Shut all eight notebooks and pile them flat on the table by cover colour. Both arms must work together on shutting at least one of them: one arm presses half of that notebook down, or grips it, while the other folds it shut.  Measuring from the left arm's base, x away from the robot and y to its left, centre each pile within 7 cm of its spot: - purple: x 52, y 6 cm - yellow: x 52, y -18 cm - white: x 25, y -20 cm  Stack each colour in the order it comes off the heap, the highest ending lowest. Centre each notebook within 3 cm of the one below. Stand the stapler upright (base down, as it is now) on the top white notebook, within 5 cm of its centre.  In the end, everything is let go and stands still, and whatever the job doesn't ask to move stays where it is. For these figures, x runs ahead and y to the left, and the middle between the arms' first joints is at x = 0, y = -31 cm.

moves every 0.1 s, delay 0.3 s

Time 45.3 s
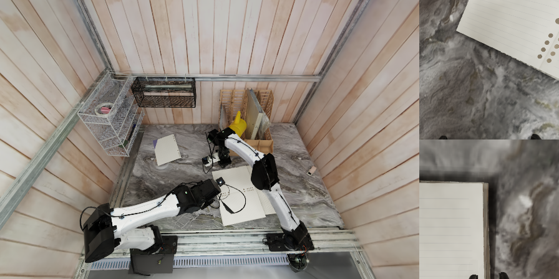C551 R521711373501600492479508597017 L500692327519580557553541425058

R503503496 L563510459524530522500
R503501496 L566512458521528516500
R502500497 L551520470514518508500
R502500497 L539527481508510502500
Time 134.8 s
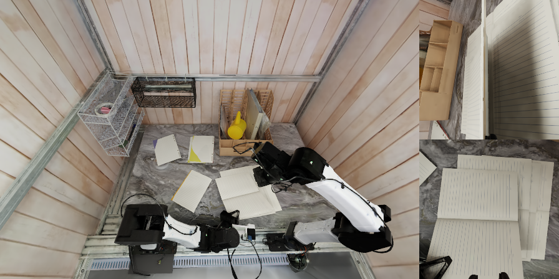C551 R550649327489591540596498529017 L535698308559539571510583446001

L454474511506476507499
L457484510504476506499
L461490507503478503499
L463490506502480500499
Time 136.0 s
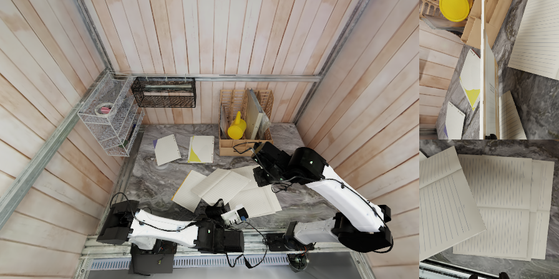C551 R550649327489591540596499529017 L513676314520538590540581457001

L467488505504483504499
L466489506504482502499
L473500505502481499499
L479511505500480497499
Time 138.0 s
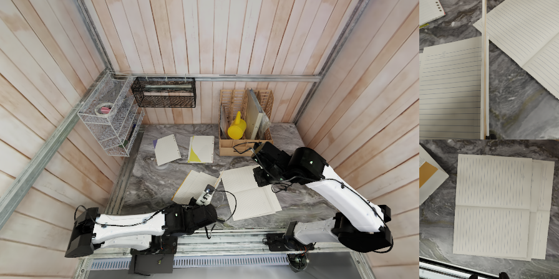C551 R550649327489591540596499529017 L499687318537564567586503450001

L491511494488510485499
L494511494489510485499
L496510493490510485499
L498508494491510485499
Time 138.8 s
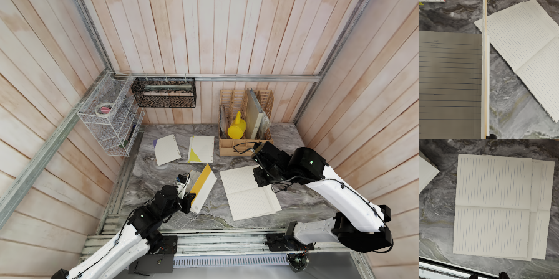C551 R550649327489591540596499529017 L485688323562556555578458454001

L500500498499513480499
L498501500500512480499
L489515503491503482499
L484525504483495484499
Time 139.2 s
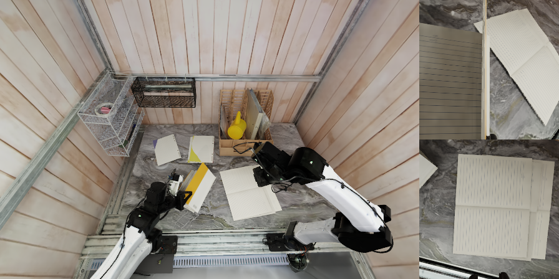C551 R550649327489591540596499529017 L480689326571548552570443457001

L482529503473484487535
L482530501465475488535
L488520504468476488535
L491517506470477488513
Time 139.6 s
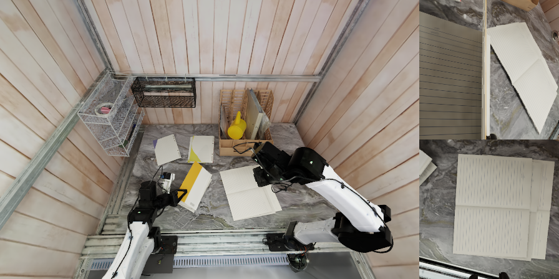C551 R550649327489591540596499529017 L473695330573543553564429469007

L492516508474481488513
L492516511476483488507
L493520506478489491506
L493523502479494493500
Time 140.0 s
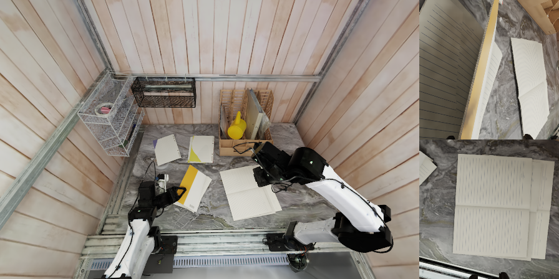C551 R550649327489591540596499529017 L469700333566549556558418503049

L488517495486502495500
L486510489492509496500
L472502500495503497500
L463496511496496498500
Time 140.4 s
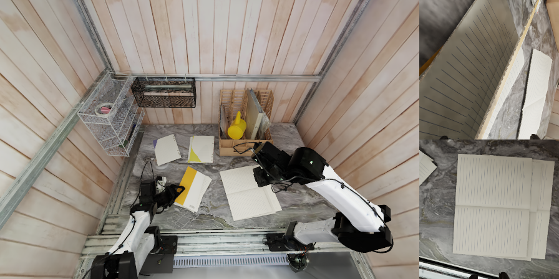C551 R550649327489591540596499529017 L466707334563557552549418529056

L475497508496496497500
L493499499497501497500
L508503490496504495500
L511504489495504495500
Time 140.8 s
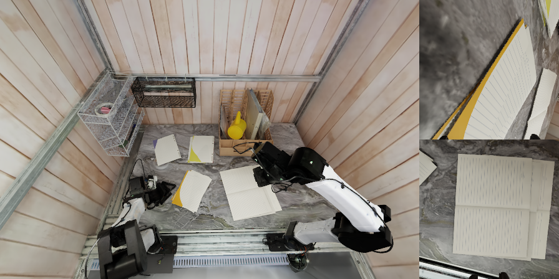C551 R550649327489591540596499529017 L453708339559560554547420537056

L510503490495504495500
L510503490495504495500
L508503491496503495500
L506501494497502497500
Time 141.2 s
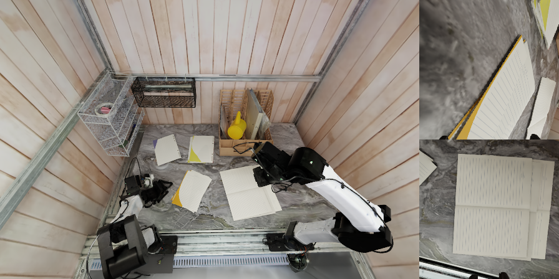C551 R550649327489591540596499529017 L451708340558560555548420537056

L504500497
L502500499
hold
hold
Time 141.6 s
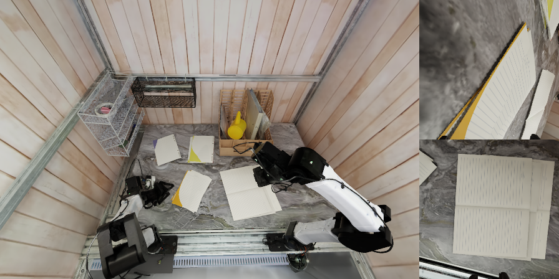C551 R550649327489591540596499529017 L453708338562560551545420539056

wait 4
R486513513500479498500 L503489490505515509500
R473525525500459496500 L507479478509531518500
R467537535500447494500 L508474480513537528500
R461539539501441495500 L509477481514536534500
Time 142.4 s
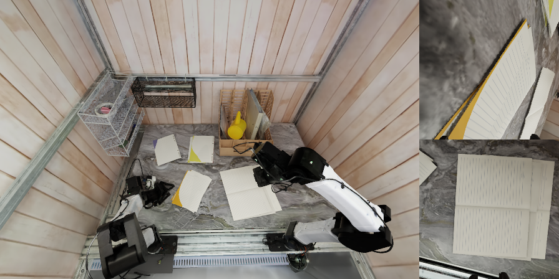C551 R550650328489591540595498530017 L453708337563560550546420538056

R466540539500445495500 L520487485515530536500
R472541537498450494500 L527492492516524536500
R478542535497455493500 L535495493517523535500
R482544533495457492500 L535493496519521533500
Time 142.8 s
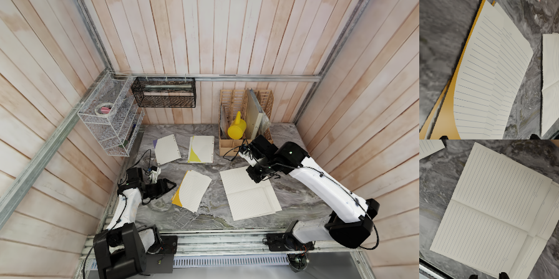C551 R545663338485595528575493566017 L457698336562568540572431504056

R484542532494458493500 L537491498521522532500
R484538532494459493500 L539488498523524532500
R485537531493459494500 L543486500525526531500
R486538529492460493500 L545485502526526530500
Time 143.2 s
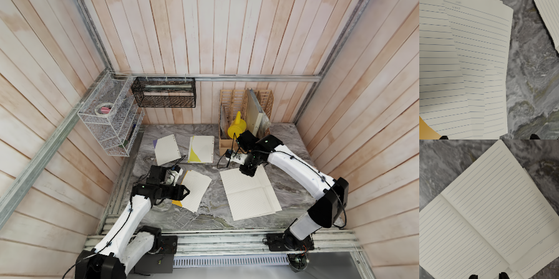C551 R542679349488598512541494591017 L474695329553580530583459462056

R487539529491462493500 L548487503530524529500
R489539528490463492500 L551488504533522528500
R488539530493469494500 L553496499537520527500
R489540532496475495500 L555501497540518525500
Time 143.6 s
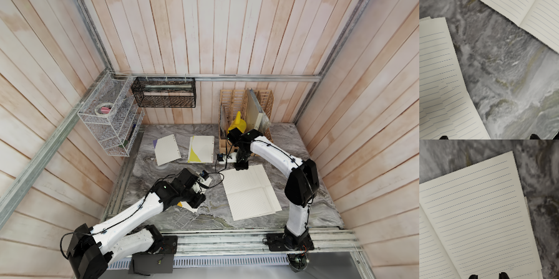C551 R537693361494600501505499600017 L494691323542586529567492426056

R497538520495487496500 L554507491540519525500
R504536509495496496500 L554509489540521526500
R506523500495500497500 L556509487539522526500
R503512499 L557509485539523526500
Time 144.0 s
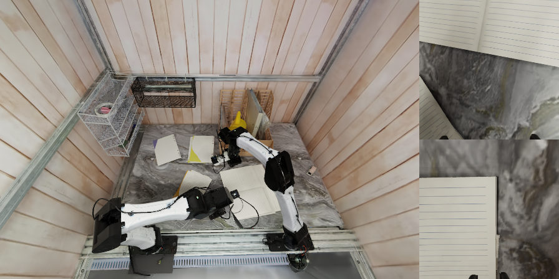C551 R532707373500600495477505597017 L514693315530586542535531412056

R501507498 L558513482535521520500
R500506497 L558517481530518516500
R500506497 L544524487520511507500
R500506497 L532529494511506501500
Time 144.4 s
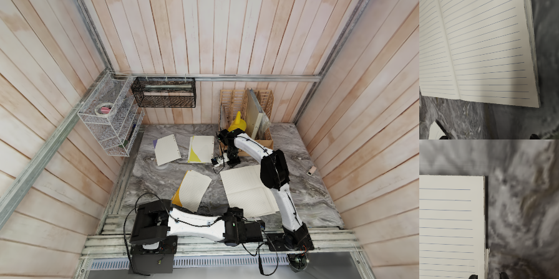C551 R533713375502600493476508597017 L535701304523577560495562422056

R500505497 L509527506507500500500
R500503497 L498524513505498502500
R500500498 L493515514505497502500
R500499498 L491510514505497502500
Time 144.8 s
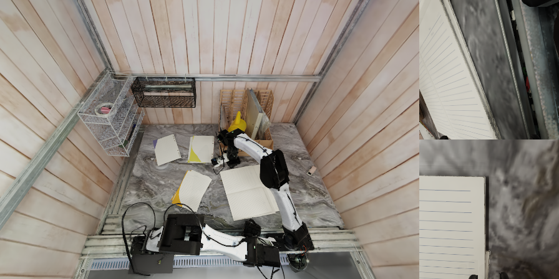C551 R533714374503600492476509597017 L549712295526571566476571434056

R500499498 L492507512505497502500
R500499498 L492506511505497502500
L492506511505497502500
L492505511505497502500
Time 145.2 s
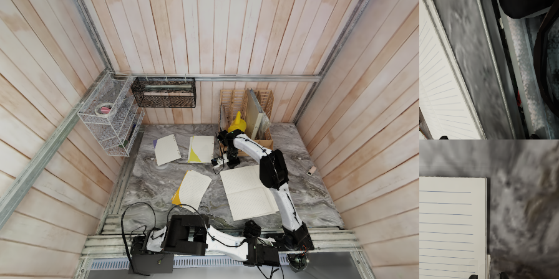C551 R534715374503600491476509597017 L550715296526570566475571434056

L492505510505497502500
L494504507504498502500
L497502504
hold
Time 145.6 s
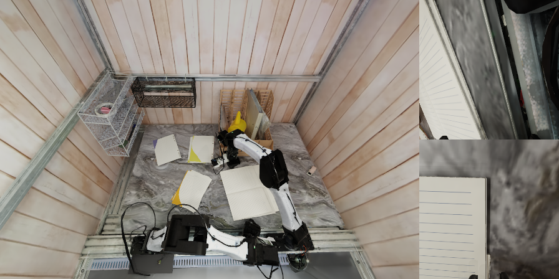C551 R534715374503600491476509597017 L549716297525569568476572435056

hold
hold
R510507502500501501500
R519516505
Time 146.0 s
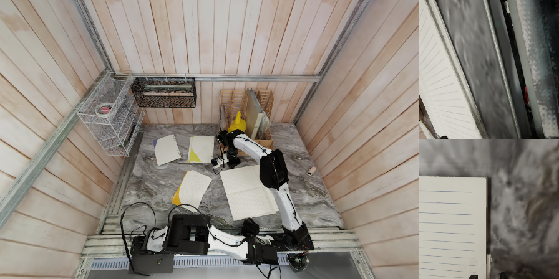C551 R534715374504600491476510597017 L548716299524568570476574437056

R517519507
R508511512505501503500
R502508512506500501500
R502507511506500500500
R503507507505500499500
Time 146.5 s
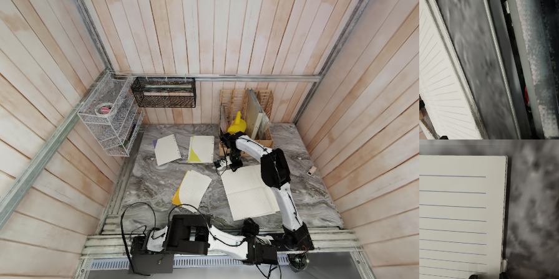C551 R538719372503599486477514596017 L548716299524568570476574437056

R503507503505500499500
R504507498505500499500
R505507494504500498500
R506507491502500497500
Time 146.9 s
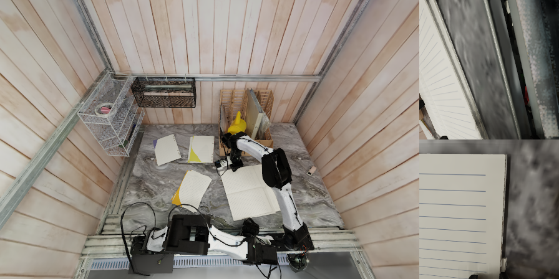C551 R538719372501599487477513596017 L548716299524568570476574437056

R507507488499501496500
R508507484496501495500
R508508480494500494500
R508507473493500494500
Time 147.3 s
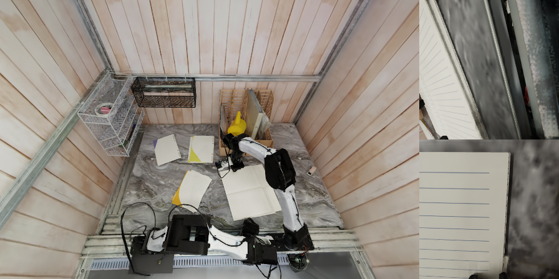C551 R538719372499600492476508597017 L548716299524568570476574437056

R509507465492500494500
R510507460492500494500
R508505463493501495500
R506504469494501496500
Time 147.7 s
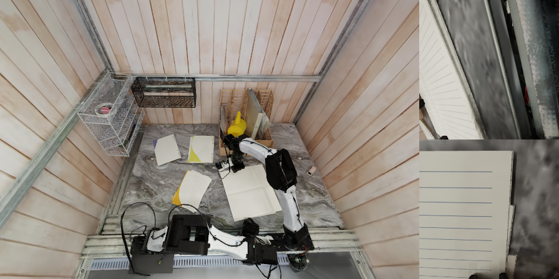C551 R539719370499600491476508597017 L548716299524568570476574437056

R505503474495501497500
R504502477496501497500
R504503477496501497500
R504503474495501497500
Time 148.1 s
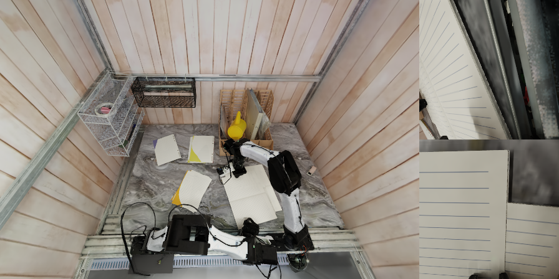C551 R541719362502599488476512596017 L548716299524568570476574437056

R505503471494501496500
R505503469492500496500
R505503469491500496500
R505504468490500496500
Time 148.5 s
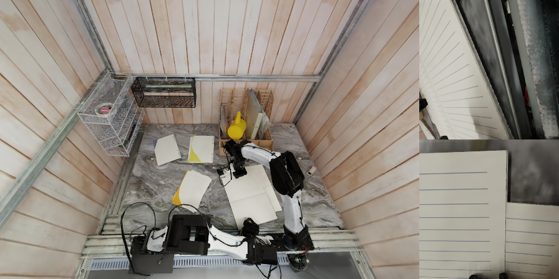C551 R541719362501600492477508597017 L548716299524568570476574437056

R505504468489500495500
R505504468489500495500
R505504468489500495500
R505504468489500495500
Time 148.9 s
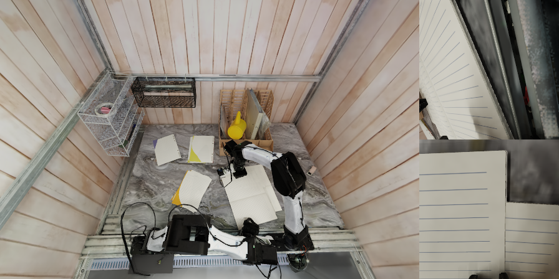C551 R541719361500600495477505597017 L548716299524568570476574437056

R500500500500500500500
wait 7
L501490500500500498500
L503481501501501496500
L511467502502503487500
L519453503504505477500
L519443505505506471500
L520434507506505467500
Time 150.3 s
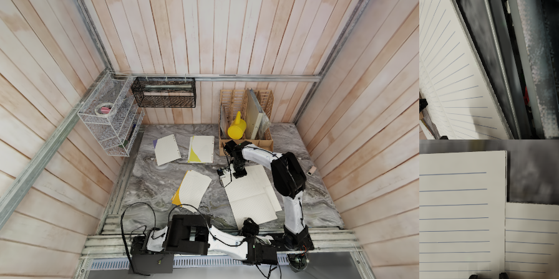C551 R541719361501600495477505597017 L548716299524567570476574437056

L517435509506505466495
L513440509505504467495
L510451508504505470487
L511457506504505471490
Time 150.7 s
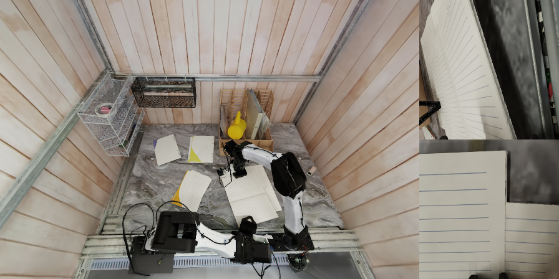C551 R541719362501600495477505597017 L548709300540560570487579440056

L511462506503506472483
L512464505503506473488
L508474508502505478481
L505483510501504483487
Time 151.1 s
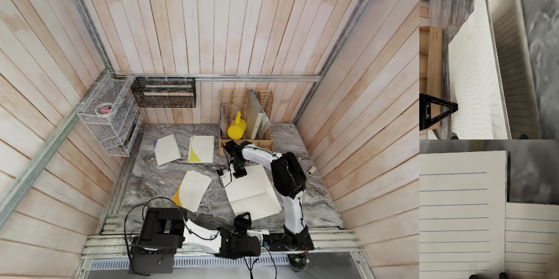C551 R541719362501600495477505597017 L546703304552547571501583444040

R503475492498509500500 L504491504499504490476
R507450484497518500500 L504498496498503496482
R506434482501533503500 L509495491498504497495
R506426477504545507500 L508492495499502497500
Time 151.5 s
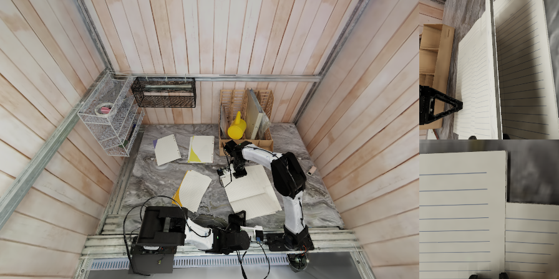C551 R541719361501600494478506597017 L542705308556540573509584447012

R508431472506549508500 L508492496500502497500
R510440474508550508500 L508492496500502497500
R513447476509549506500 L507486497499502497499
R514449478510549506500 L506481499499502497499
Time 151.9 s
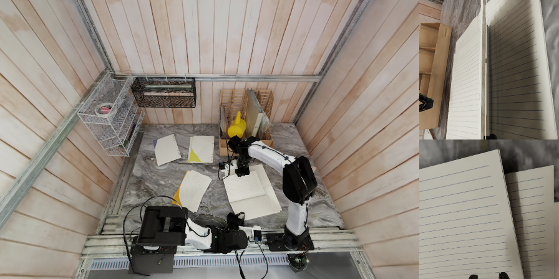C551 R542702355496600496506505600017 L542706308557540571509584446001

R516449480512549505500 L505476500499502497499
R519449481513550504500 L504471501499502497499
R522449483515550503500 L506472501499503496499
R524449484516551503500 L509474499499503494499
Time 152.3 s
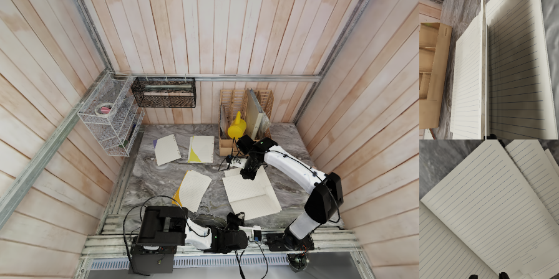C551 R545685344489599504549502587017 L542706308557541572508584446001

R525447485517552503500 L512477497499503494499
R526443488520553503500 L512479496499503493499
R508438492521536509500 L513478496499503493499
R492436493522520513500 L513477496499503492499
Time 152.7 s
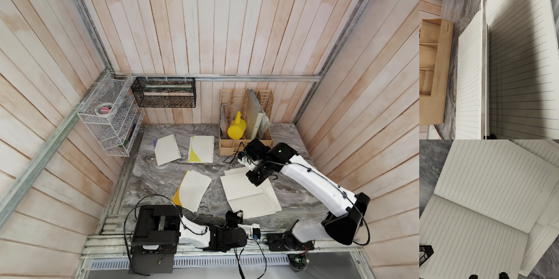C551 R550671332492598515580497559017 L540704309555542572506584446001

R490452502518511511500 L513478496499503493499
R496470510514509508500 L510484497499502494499
R503484515511509504500 L506492498500502496499
R502487517511507503500 L502499498
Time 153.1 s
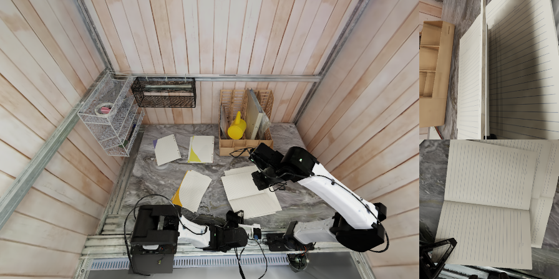C551 R550655324491595529593497536017 L541702309557541571507584446001

R501487517511506504500
R500487517511505504500 L499502499
R499487516510504504500 L498503500
R498489513508503504500 L498503500
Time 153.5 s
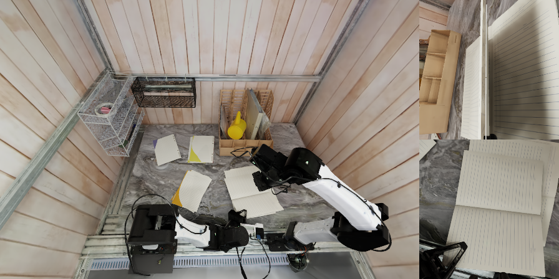C551 R550652323491595531594498533017 L543698309560539570510583445001

R497492509506502503500 L497504500
R497495505503501502500 L497504500
R498497502 L498503500
L499502500
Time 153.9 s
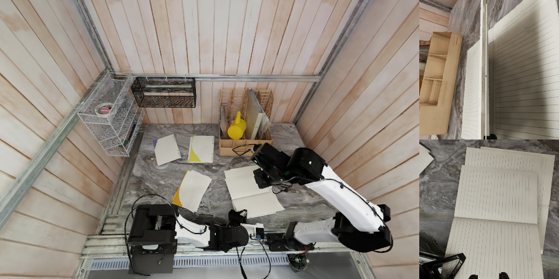C551 R550650326491592538595497530017 L544698309560538570511583445001

hold
R500502499
R500502499
R500502499
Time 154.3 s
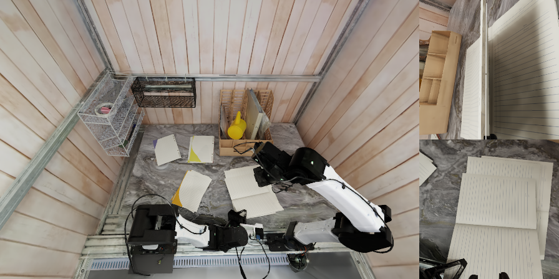C551 R550649327489591541596498529017 L543698309560538570510583446001

R500502499
R500502499
R500502499
R500502499
R500502499
R500502499
R500502499
R499502499
R499502499
L486487505503493506499
L472473509506487512499
L459460512508481511499
L454450512508477506499
L455459509506477502499
